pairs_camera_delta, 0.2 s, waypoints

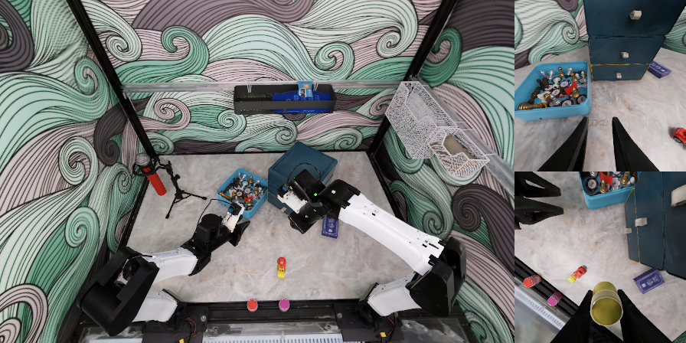R 130 164 759, -21 43 88, 73 -53 43, 33. L -50 182 856, 62 -27 74, 75 49 -45, 32. Camera 871, -1 -65 -76

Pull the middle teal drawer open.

R: position x=+10 y=-17 z=-33 rotation rx=+0.0 ry=-0.5 rz=-0.4 grip=-33 | L: position x=+39 y=-24 z=-2 rotation rx=+2.5 ry=-0.6 rz=-3.4 grip=+1
